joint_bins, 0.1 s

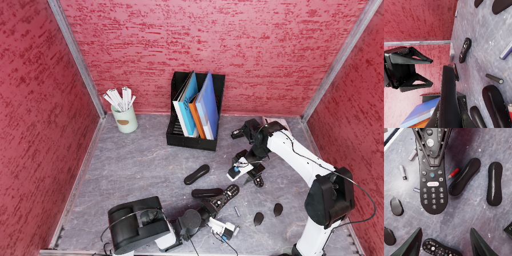R joints 22 106 93 -79 -23 -107, 286 -118 156, -18 34 -92, 79 61 7, 63. L joints -67 104 20 76 -18 87, 205 -44 114, 65 -75 -13, -8 10 -99, 20. Camera -111 81 910, 65 -1 -76, -1 -100 1

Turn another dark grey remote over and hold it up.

130 124 130 124 128 135 169 129 129 128 130 129 88 0
